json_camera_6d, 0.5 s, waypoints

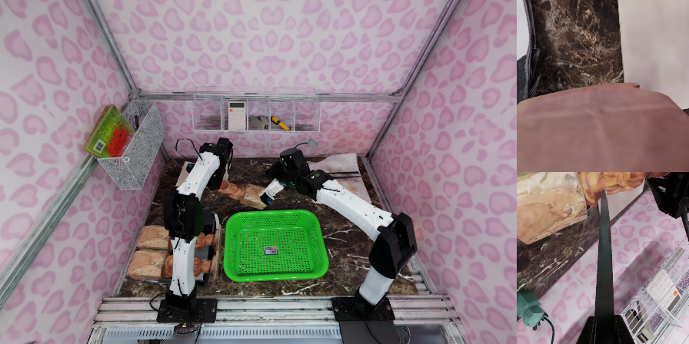R 43 6 836, -49 -10 86, -68 -58 -46, 15. L -198 46 942, -29 45 84, 15 -85 50, 53. Camera 889, -1 -65 -76
{"right": {"position": [0.043, 0.006, 0.836], "rotation": [-0.547, 0.809, -0.216, -0.676, -0.579, -0.456], "gripper": 0.015}, "left": {"position": [-0.198, 0.046, 0.942], "rotation": [-0.945, -0.272, -0.183, 0.148, -0.852, 0.503], "gripper": 0.053}}

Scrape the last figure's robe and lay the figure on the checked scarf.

{"right": {"position": [-0.026, -0.020, 0.822], "rotation": [-0.500, 0.840, -0.209, -0.647, -0.523, -0.555], "gripper": 0.000}, "left": {"position": [-0.195, 0.045, 0.941], "rotation": [-0.945, -0.270, -0.183, 0.149, -0.856, 0.495], "gripper": 0.013}}
